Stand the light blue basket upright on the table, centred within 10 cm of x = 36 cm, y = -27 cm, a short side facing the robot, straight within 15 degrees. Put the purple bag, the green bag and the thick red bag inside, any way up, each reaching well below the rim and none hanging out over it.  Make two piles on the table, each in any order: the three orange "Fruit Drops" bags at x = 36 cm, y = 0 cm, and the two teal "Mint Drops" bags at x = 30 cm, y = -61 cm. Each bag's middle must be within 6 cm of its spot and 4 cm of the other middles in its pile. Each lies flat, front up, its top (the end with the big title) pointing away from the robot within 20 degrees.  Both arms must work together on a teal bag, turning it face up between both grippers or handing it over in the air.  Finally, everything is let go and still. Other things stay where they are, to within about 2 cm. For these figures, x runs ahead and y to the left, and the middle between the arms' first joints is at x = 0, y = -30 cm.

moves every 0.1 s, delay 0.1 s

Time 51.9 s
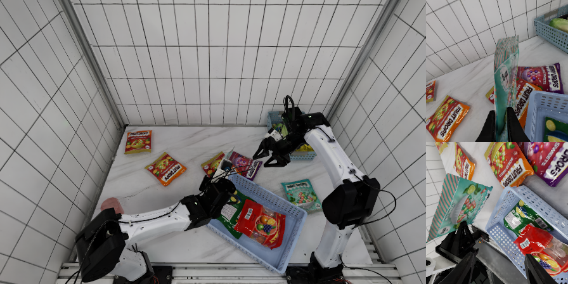C550 R542667363434575498574565483059 L508674358509531595590539479009

R480496513491512511500 L506497506521494523491
R483497510492511511500 L501504504520494523491
R486500506492509509500 L498507502518494521491
R488497504495507508500 L495504502515494517491
R491492503498504506500 L494500501513494512491
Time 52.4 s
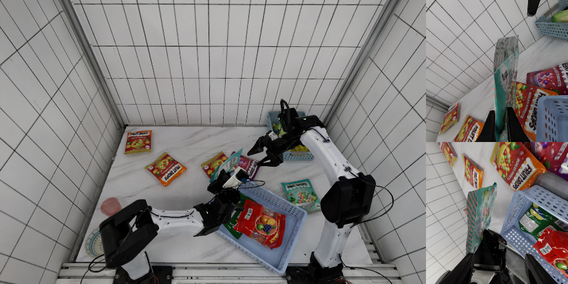C550 R538669367427568500564569465059 L513678359506513599574566487009

R493491501500502505500 L493499501511494508491
R494489500502500504500 L492504500510494508491
R495490499502499503500 L493509499508495508491
R495491498502499502500 L493511498507495508491
R496492498 L493508498506495506491
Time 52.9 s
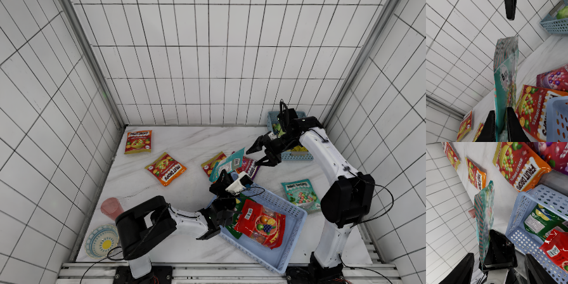C550 R536668367425566500561570463059 L513679360505502600565576495009

R497492499 L492505498504495503491
R499493500 L491504498502495501491
R500495501 L491505498501496500491
R500497501 L492507498500496500491
R500498501 L492508498500496500491
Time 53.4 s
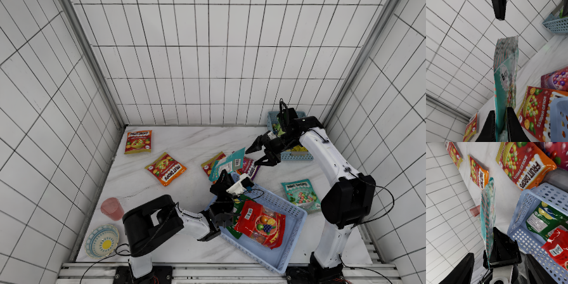C550 R536666367424565501561571464059 L513678360504498600564577499009

L494508498500496501491
L496507499
L498504499
hold
hold
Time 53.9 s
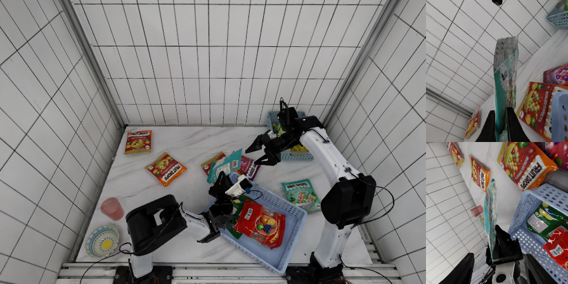C550 R535666367424565501561571465059 L511680360500498600563578502009

hold
hold
hold
R492506501500500500486
R483511501500500500486
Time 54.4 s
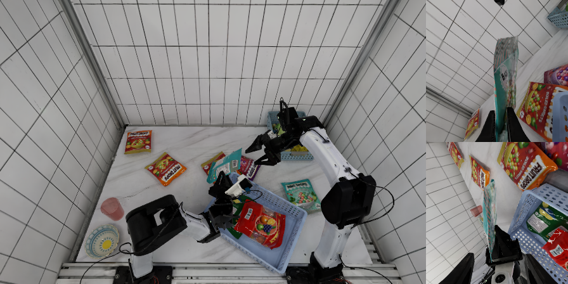C550 R535666367424565501561571465054 L511680359500498600563577502009

R484511501500500500492
R484515502
R487515504
R487517505
R491515504
